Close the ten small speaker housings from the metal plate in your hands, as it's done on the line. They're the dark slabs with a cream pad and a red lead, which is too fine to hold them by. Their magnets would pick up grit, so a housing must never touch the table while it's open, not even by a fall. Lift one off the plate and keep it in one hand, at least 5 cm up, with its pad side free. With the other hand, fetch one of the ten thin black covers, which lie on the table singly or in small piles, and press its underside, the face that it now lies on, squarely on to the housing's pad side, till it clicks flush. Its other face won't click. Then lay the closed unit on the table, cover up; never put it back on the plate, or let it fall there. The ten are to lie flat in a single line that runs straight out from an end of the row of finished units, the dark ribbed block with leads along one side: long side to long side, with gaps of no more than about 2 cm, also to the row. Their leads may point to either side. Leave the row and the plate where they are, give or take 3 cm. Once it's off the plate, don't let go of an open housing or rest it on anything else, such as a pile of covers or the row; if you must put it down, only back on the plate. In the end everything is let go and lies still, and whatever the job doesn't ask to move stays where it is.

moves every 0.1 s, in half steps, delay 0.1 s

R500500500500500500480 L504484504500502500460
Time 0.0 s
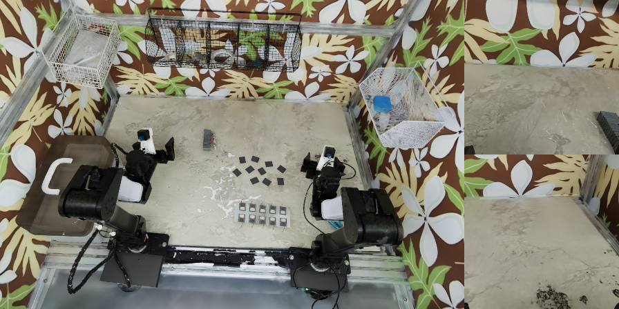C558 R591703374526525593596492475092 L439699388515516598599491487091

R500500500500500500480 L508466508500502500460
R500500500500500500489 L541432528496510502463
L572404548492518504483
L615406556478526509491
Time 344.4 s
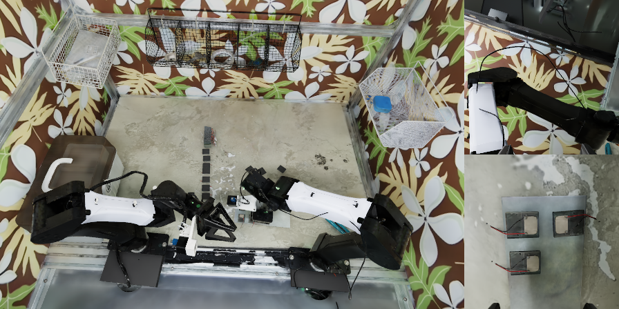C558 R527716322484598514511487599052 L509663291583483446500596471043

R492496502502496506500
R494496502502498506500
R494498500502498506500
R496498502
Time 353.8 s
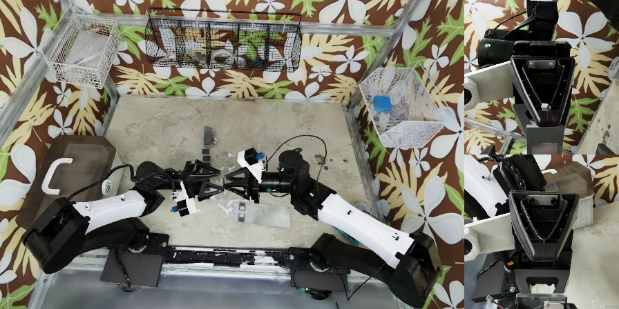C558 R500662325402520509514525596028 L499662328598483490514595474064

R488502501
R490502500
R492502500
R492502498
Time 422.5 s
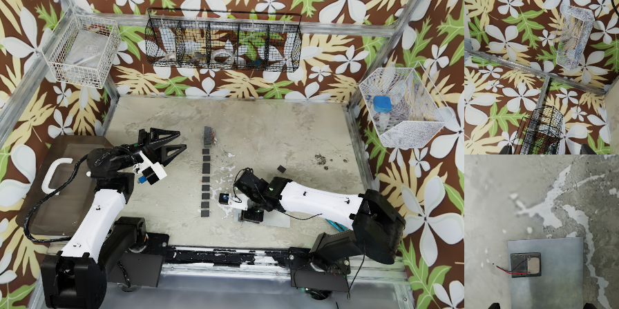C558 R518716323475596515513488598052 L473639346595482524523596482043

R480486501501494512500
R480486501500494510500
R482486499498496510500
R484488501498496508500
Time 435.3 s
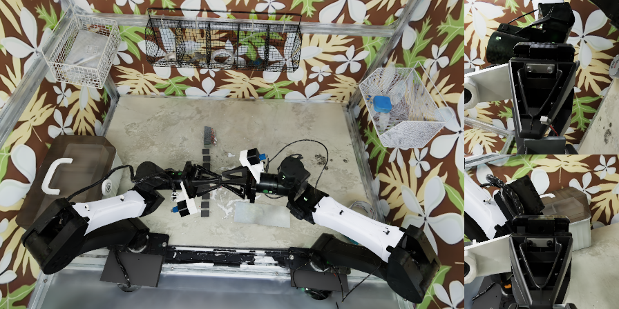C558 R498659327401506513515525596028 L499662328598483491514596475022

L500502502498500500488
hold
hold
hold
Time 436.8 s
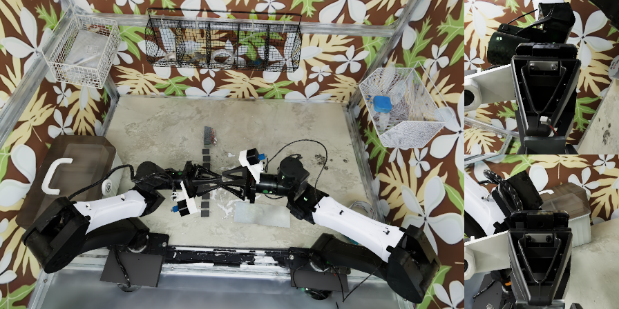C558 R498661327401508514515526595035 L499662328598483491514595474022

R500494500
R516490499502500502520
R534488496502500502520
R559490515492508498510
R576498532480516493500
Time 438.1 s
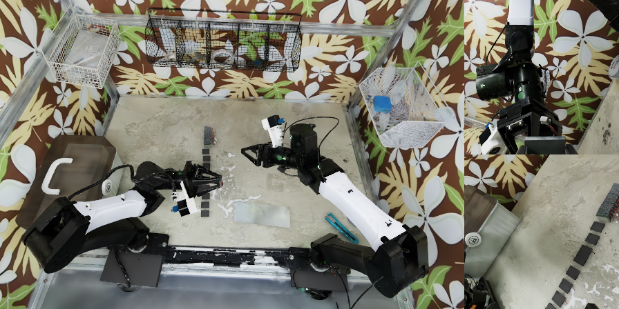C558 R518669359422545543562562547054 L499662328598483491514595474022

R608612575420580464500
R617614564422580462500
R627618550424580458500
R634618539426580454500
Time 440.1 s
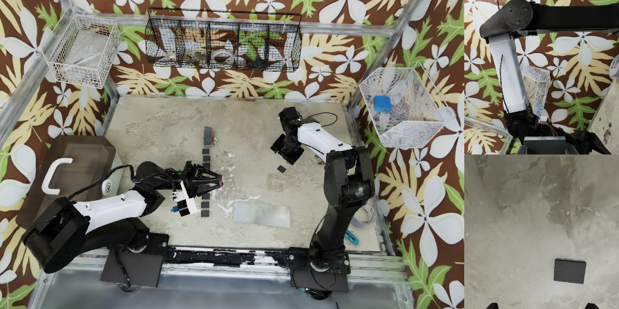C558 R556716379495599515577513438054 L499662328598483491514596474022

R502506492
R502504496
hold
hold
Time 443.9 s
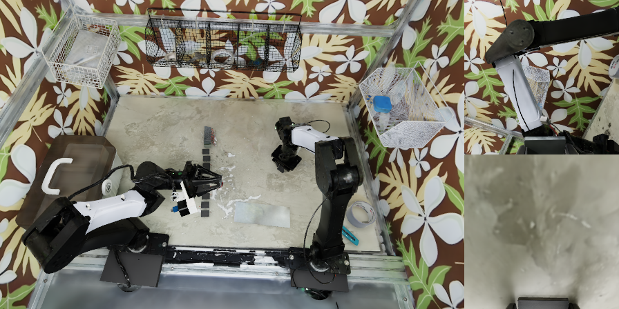C558 R558732375500600498577499436030 L499663328598483491514596474022

R500506496
R500506496
R500506496
R500506496
R498490500502500502487
R498474506508500502487
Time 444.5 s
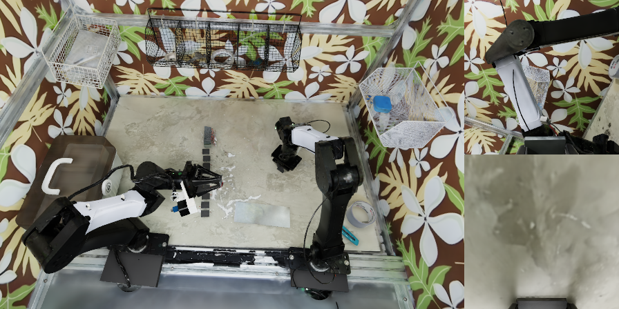C558 R558732375500600498577499436028 L499663328598483491514596474022

R491428514514498507488
R483382523523494511490
R459330518533480526490
R434288511546466540490
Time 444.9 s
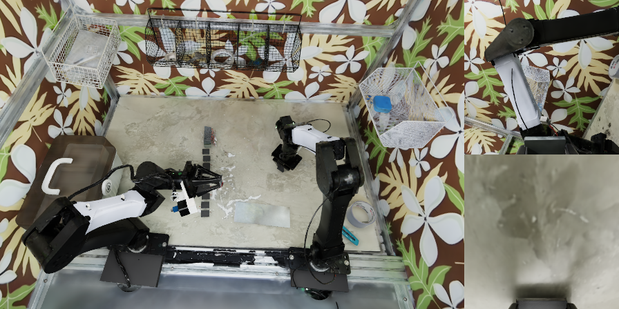C558 R558727375498600500578502438028 L499663328598483491514596474022

R413284486555448551490
R402300463557436555490
R395330441559426553490
R390354427561418553490
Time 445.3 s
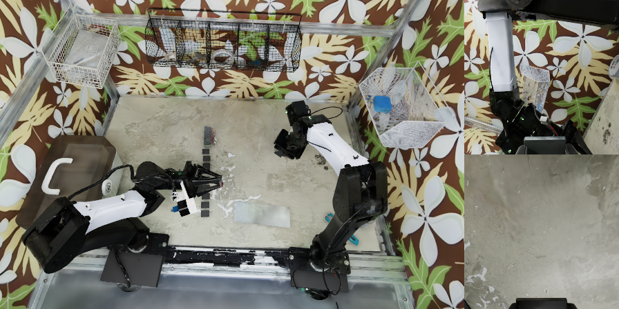C558 R549699375475594523585533459028 L499663328598483491514596474022

R392364421569416551490
R396360421577416550490
R402362415582418548490
R407362410586418548490
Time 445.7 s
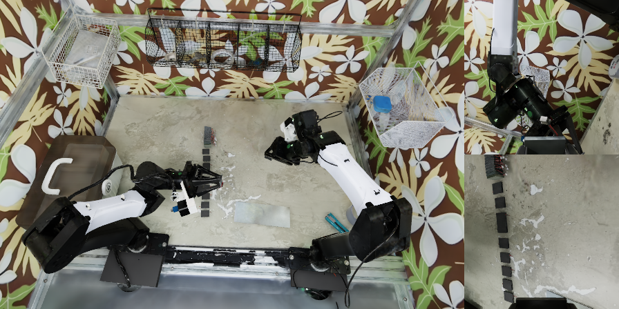C558 R536684362446578531583556502028 L499663328598483491514596474022

R417372400590418546490
R425378392592418545490
R430386383596420543490
R436392377598420543490
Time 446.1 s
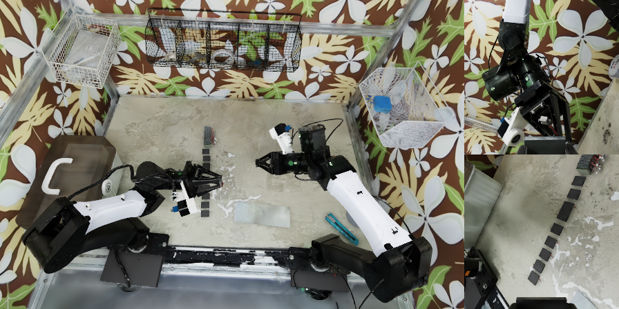C558 R526673347422555530562560550028 L499663328598483491514596474022

R442404379596426541490
R446414383592430541490
R442430413574448532490
R435442441555462527490
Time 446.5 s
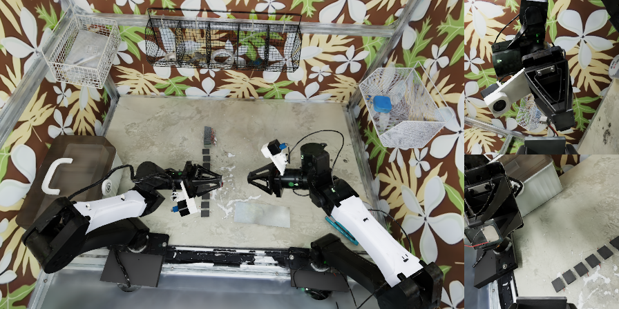C558 R518667331407533517531542585028 L499663328598483491514596474022

R444448469539478520490
R459454486529490517490
R480454495523498515490
R492454494521500515490
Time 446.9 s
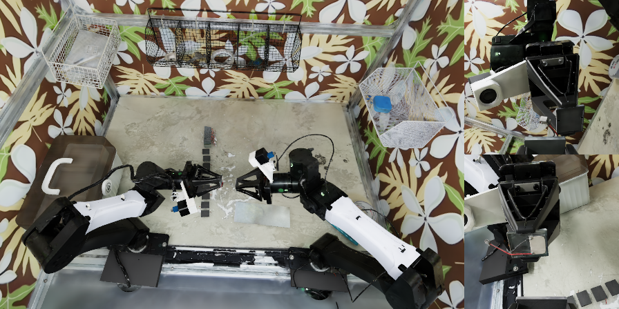C558 R509666326404527508517532593028 L499663328598483491514596474022

R498458492517500513490
R499462488513498511490
R499462486513498511490
R499464484511496511490
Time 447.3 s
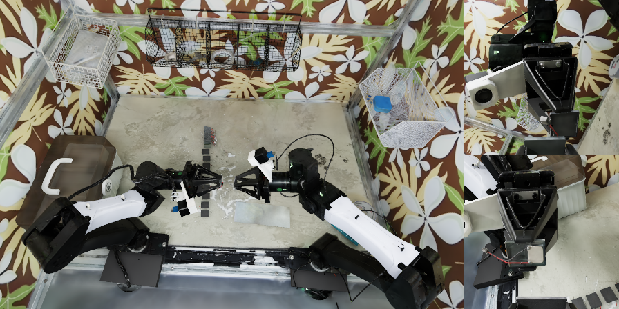C558 R508665327404525510518530594028 L499663328598483491514596474022

R499466486510498509490
R502476492506498506490
R500490496
hold
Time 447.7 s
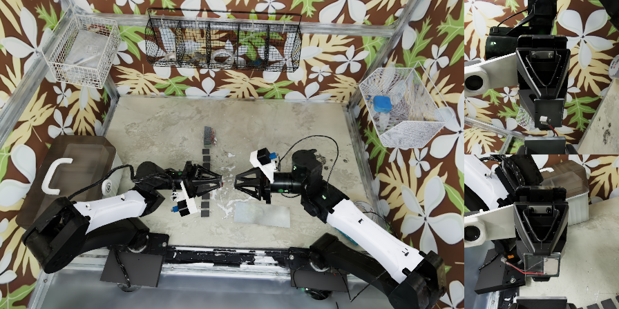C558 R508661325403520510515525596028 L499663328598483491514596474022

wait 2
R494496502
R488494505
R482494505
R478488509
R480484509
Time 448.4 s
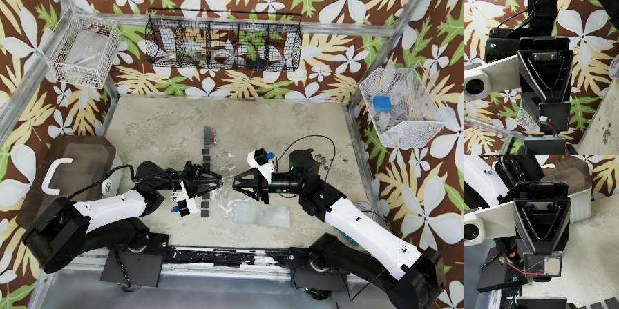C558 R507663325403522508514527595028 L499663328598483491514596474022

R483482511504504504490
R485484511504504504490
R485484511504504504490
R487486511
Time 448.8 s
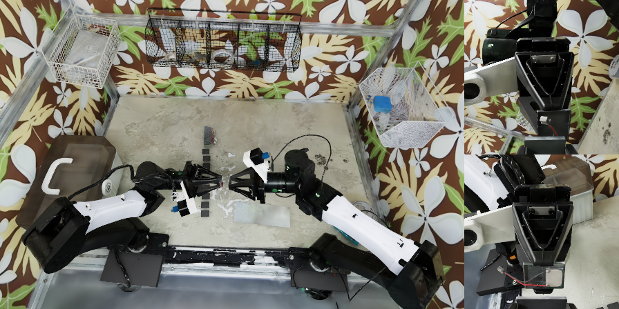C558 R504662325403522508514527595028 L499663328598483491514596474022

R488486509504502502490
R490484508504502502490
R490484508
R492484506504502504490
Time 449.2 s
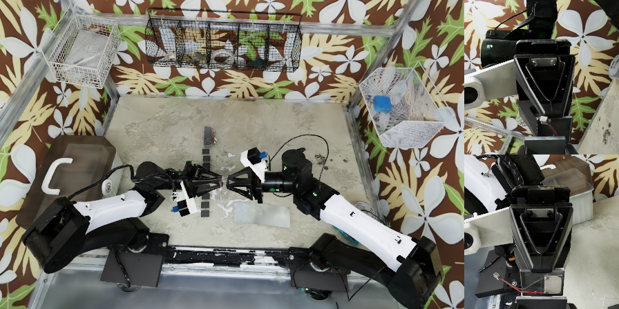C558 R503663325403522509514527595028 L499663328598483491514596474022

R494486506
R496486506
R498490506
R498492506
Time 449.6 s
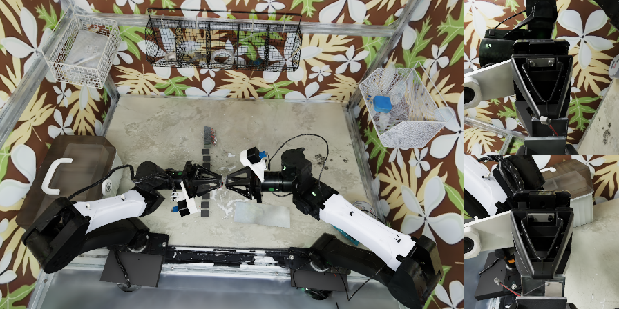C558 R502662326403521509514527595028 L499663328598483491514596474022

R498492504
R498492504
R498492502
R500496502
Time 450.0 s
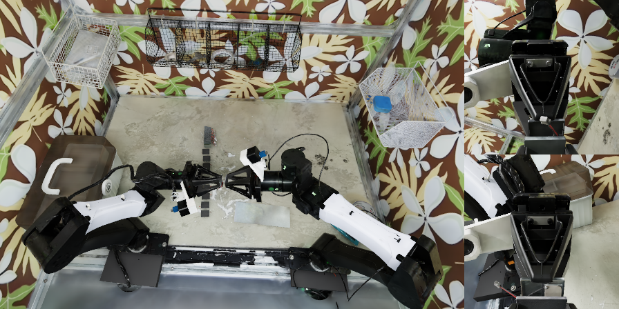C558 R502661326402520509514526595028 L499663328598483491514596474022

R500500500
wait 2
R498502500
hold
R496502500
R494502500
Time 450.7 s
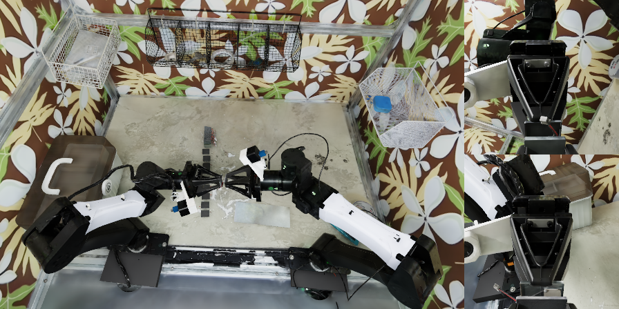C558 R502661326402520509514526596028 L499663328598483491514596474022

R494502500
R492502500
R492502502
R490502502
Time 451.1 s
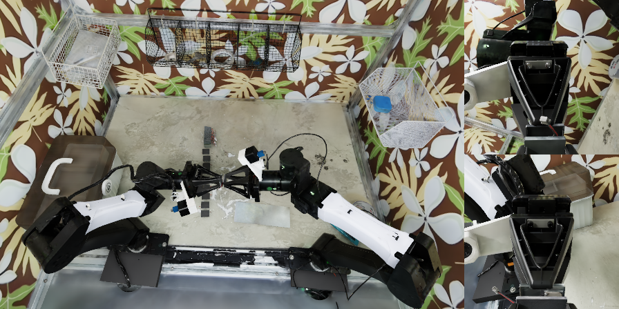C558 R501661326402520509514526596028 L499663328598483491514596474022

R486504501
R480504501
R476504501
R472506499 L502496496
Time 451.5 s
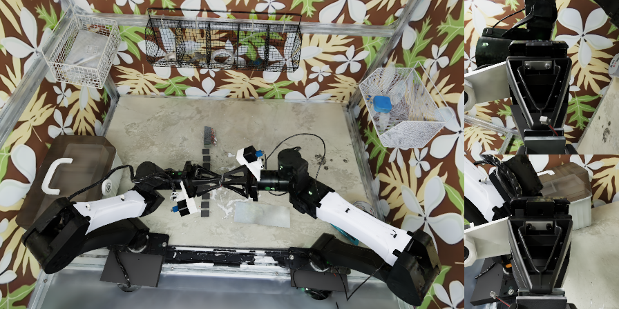C558 R499662327402520510515526595028 L499663329598483492514595474022

R474504499 L502496496
R470506497 L504496496
R474502497 L506498496
R476502497 L508500496
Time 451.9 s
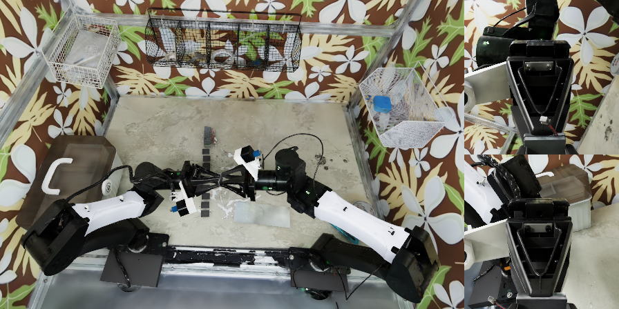C558 R498661327402519510515525596028 L498662329598483493515596475022

R490500495 L508500494
R502498494 L510500494
R500498494 L510500494
R498506494 L510500494
R498506496 L508500496
R496506496 L508500496
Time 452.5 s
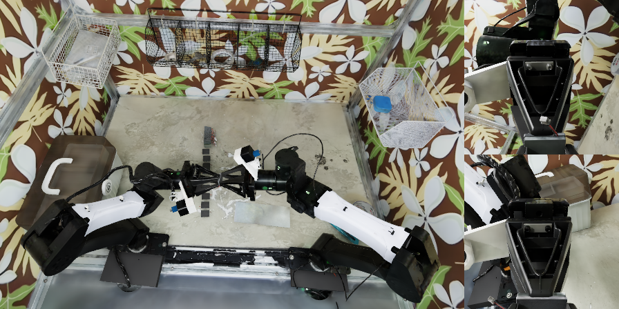C558 R498661327402520511515525596028 L498662329598482493515596475022

R496506498 L508500496
R498506498 L508500494
R498506496 L508500496
R496506498 L508500496
R496506498 L508500496
R498506498 L508500494
R498506498 L508500494
R496506496 L508500496
R496506496 L508500496
R498506498 L508500496500504502522
R498506496 L508500496500504502522
R498506496 L508500496500504502516
L504496502
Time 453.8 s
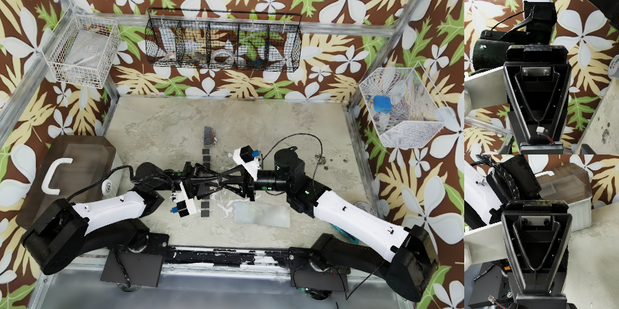C558 R498662327403520510515525596028 L499663328598483492514595474043

L502494502
L500494502
R516500499
R532498498
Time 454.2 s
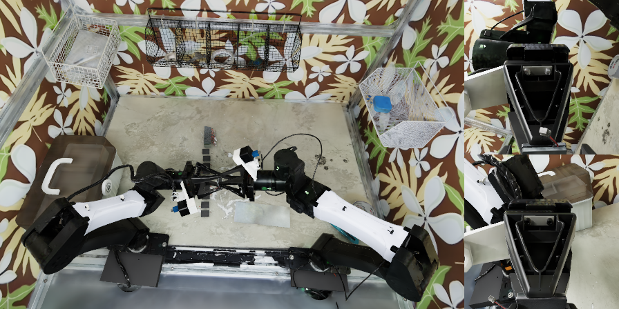C558 R497662327402520510515526596028 L499662328598483491514596474043

R560494495
R582494488
R593500483494496494490 L493492510500496498500
R595508477486494491490 L485482523500492498500
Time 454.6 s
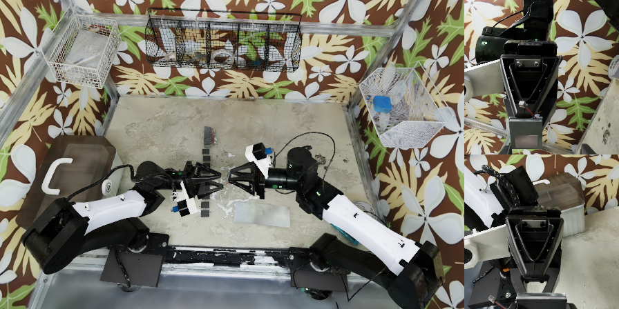C558 R504658328402517513517524596028 L499662328598483491514596474043

R551526487457496480490 L460456550500482496500
R510534498431500473490 L439434571498476496500
R468540504414506468490 L414416576496470496500
R453562512404514459490 L403416569492470500500
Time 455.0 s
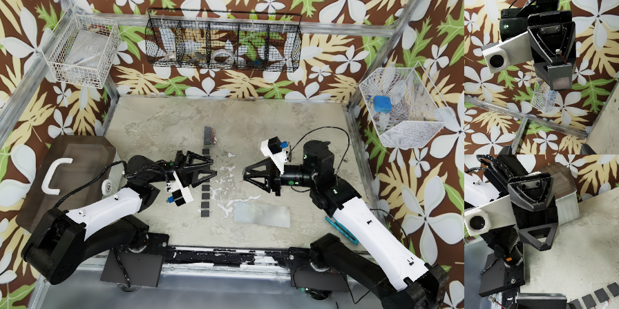C558 R514656330404525513522537590028 L492654338598481503519596480043

R444582511403524449490 L408430547488474503500
R444584511407532443490 L421444530484478505500
R444594503417540434490 L447470513480488505500
R444606499422544428490 L464486508480492503500
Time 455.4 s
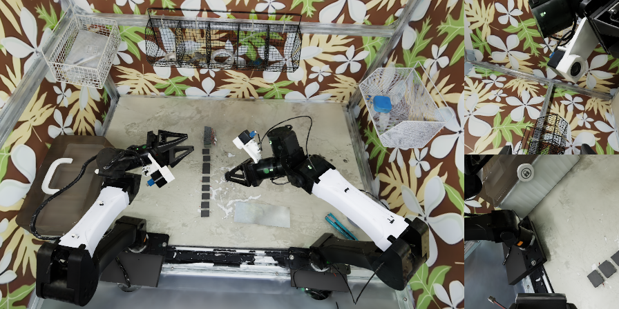C558 R501667332414551501540566563028 L476640347596480521523597488043

R447624487434548419490 L484500503482498501500
R449634479442550413490 L492504500486500501500
R456646464459554408490 L498504500488502499500
R462652456471554403490 L498502502490500498500
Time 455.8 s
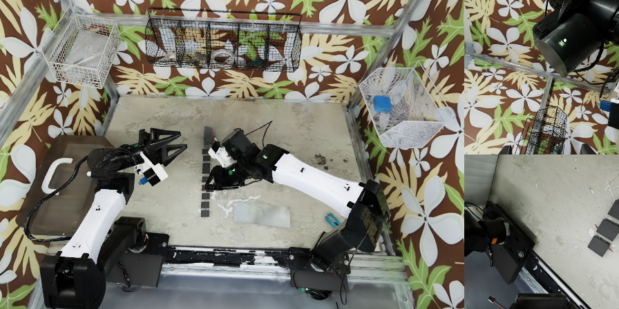C558 R486685330438578493573560533028 L473639346595482524522596486043

R477656447489552406490 L498502502492500498500
R489654448504550412490 L498500502494500498500
R516638467508540427490
R531620486509530443490
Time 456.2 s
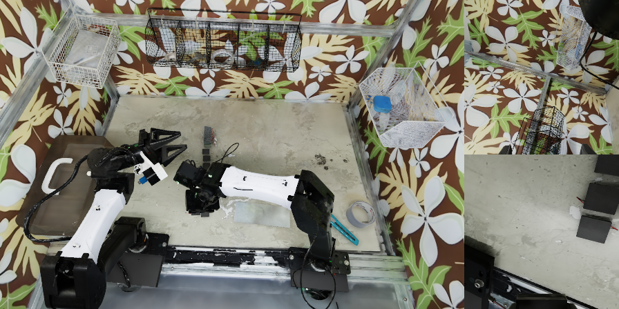C558 R475709318474596494595527514028 L473639346595482524522596483043

R544590506506522458490
R545572512504514466490
R541552510503510472490
R538542508501506476490
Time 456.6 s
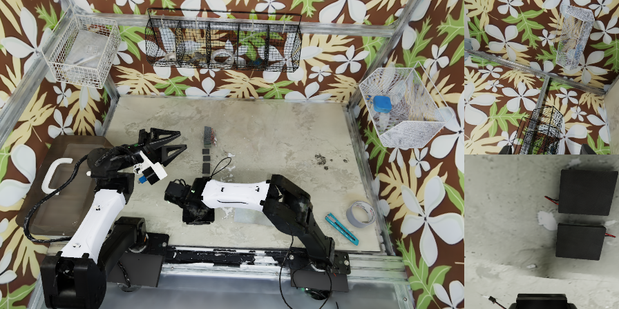C558 R477724316491600498599509506028 L473639346595482524523596481043

R534532506499504478490
R534526506499502480490
R532522506499502482490
R532518506499502482490
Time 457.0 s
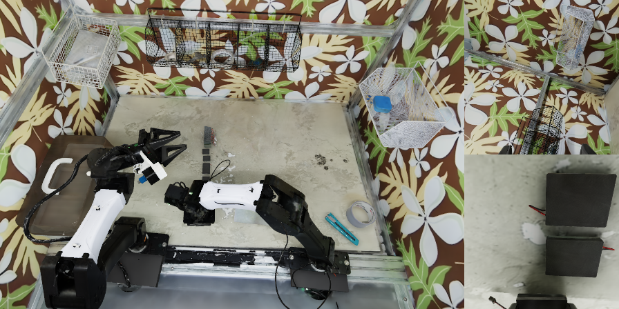C558 R478728317495600498600505504028 L473639346595482524523596482043

R532514506499502484490
R532514506499502484490
R532512506499502484490
R532512506499502484490
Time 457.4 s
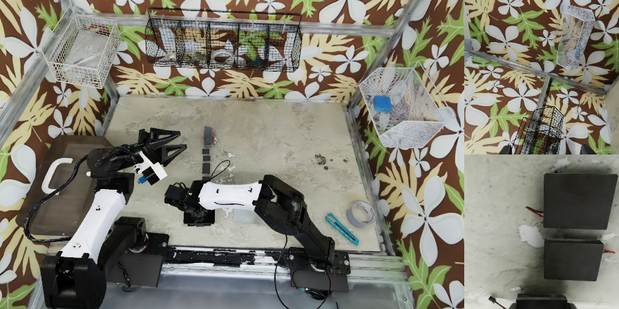C558 R478729317495600498600505504028 L473639346595482524523596482043

R530512506499502484490
R530510506499502484490
R528508503499502486490
R522504501500500490490
R514500501500500494490
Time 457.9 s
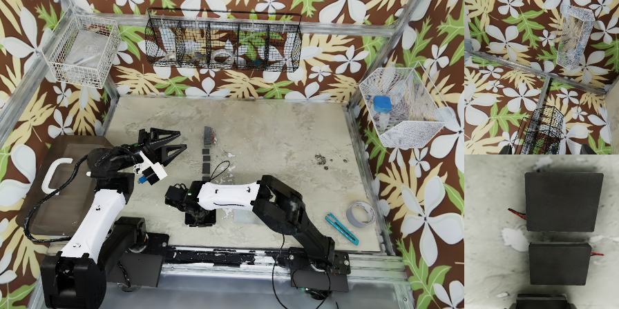C558 R480730316500600498600500504028 L473639346595482524523596482043

R510500502
R504500502
hold
hold
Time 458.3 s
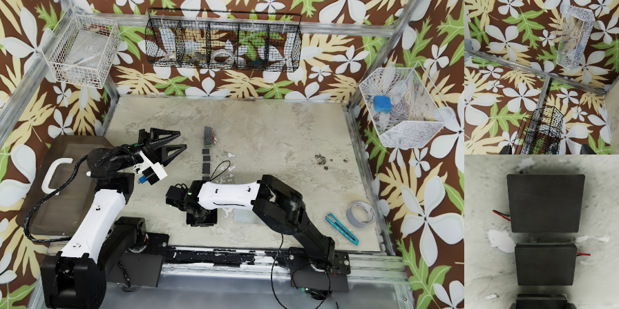C558 R481730317502600498600498504028 L473639346595482524523596482043

R500500500500500500514
R500500500500500500506
hold
hold
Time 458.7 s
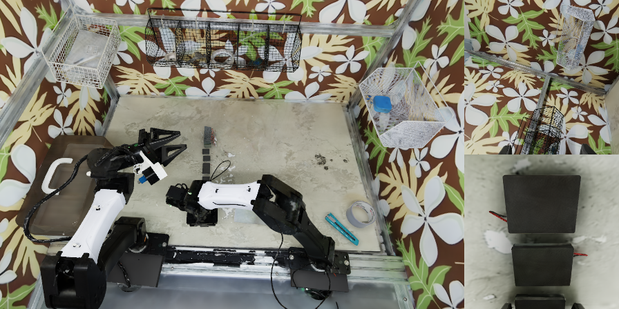C558 R482730317503600497600497504036 L473639346595482524523596482043

hold
hold
hold
R492484500502500506515 L489506511500494500500
R488466503502500510515 L479512521500488500500
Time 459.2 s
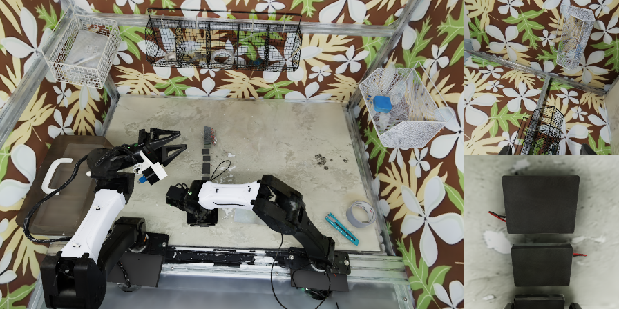C558 R482730317503600497600497504037 L473639347595482525523596482043

R483420515505502516508 L450530541498472500500
R479372529507506524500 L431548554498462500500
R493332566512516531500 L421556554496458500500
R513318597514526533500 L424550544498462500500
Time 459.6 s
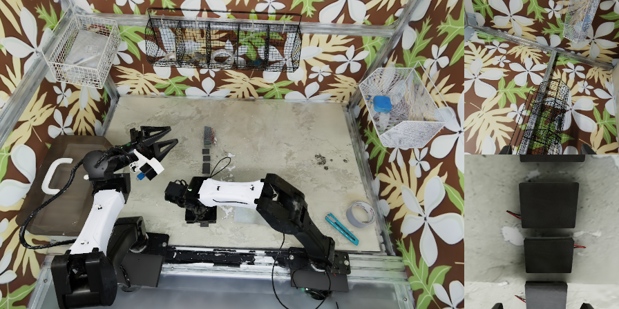C558 R481726318501600498600499503048 L465641353591482538525596486043

R546336620516534531500 L445534527502472500500
R566362627515538529500 L463524512502482500500
R571396609513534525500 L484514503502492500500
R565412593515530523500 L492510498
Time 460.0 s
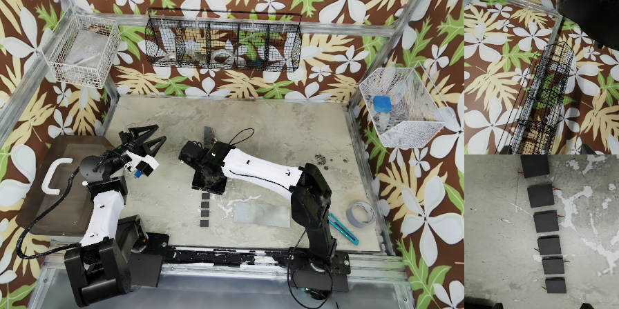C558 R486699340482598509597519483048 L454647359582482555527596490043

R545436560513520519500 L500510498
R530454537511512513500 L500512498
R513472513506504510500 L502512498
R502480504504502508500 L502512498
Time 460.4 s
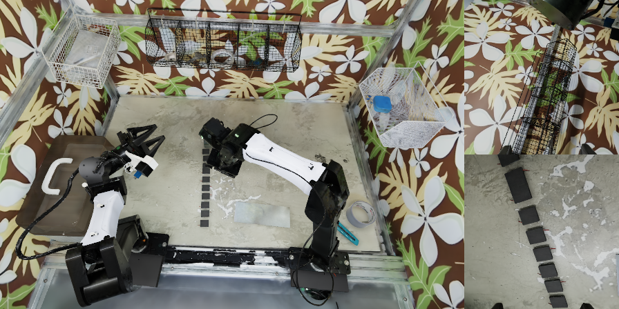C558 R495691351478596516592526472048 L453647359581482556527596492043

R498482500504500508500 L500510498
R498482498504500508500 L500506500
R498482498504500508500
R498482498504500508500
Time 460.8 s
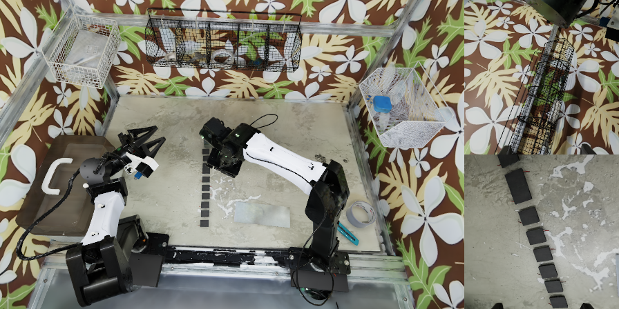C558 R495691351478596516592526472048 L453649359581482556527596491043

R496482500504500508500
R494484502504500508500
R494492500
hold
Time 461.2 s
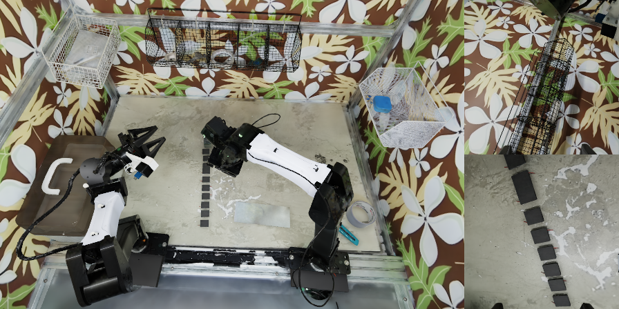C558 R495688352475595518591529472048 L453649359581482556528596490043

hold
hold
hold
hold
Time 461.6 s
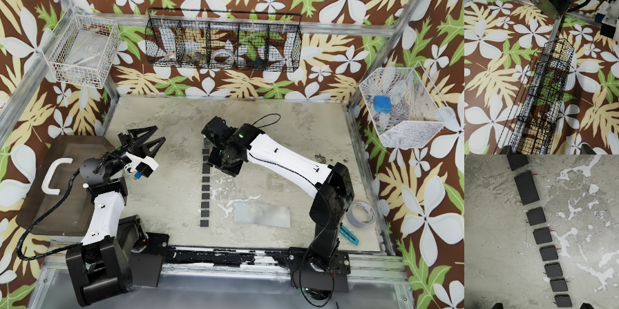C558 R495688352474595519591530472048 L453649359581482556528596490043

hold
hold
hold
hold
